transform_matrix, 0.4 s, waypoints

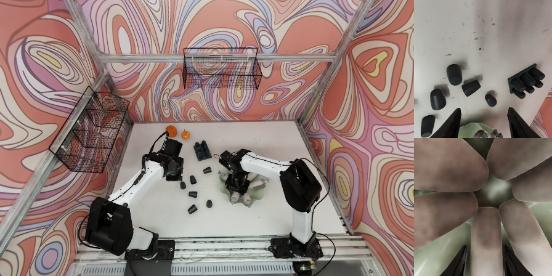R 226 -74 46, -21 0 -98, -45 -89 9, 41. L 305 196 128, 36 -12 -93, 93 -2 36, 56. Camera -119 65 896, 63 0 -78, -1 -100 -1
right matrix: 0.871 -0.446 -0.206 0.226 -0.454 -0.891 0.005 -0.074 -0.186 0.089 -0.979 0.046; gripper: 0.041
left matrix: 0.063 0.932 0.358 0.305 0.993 -0.021 -0.119 0.196 -0.104 0.363 -0.926 0.128; gripper: 0.056

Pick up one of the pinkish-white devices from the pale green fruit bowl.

right matrix: 0.873 -0.437 -0.215 0.223 -0.449 -0.894 -0.007 -0.074 -0.189 0.103 -0.977 0.043; gripper: 0.040
left matrix: -0.072 0.978 0.197 0.286 0.992 0.090 -0.084 0.194 -0.099 0.189 -0.977 0.100; gripper: 0.055
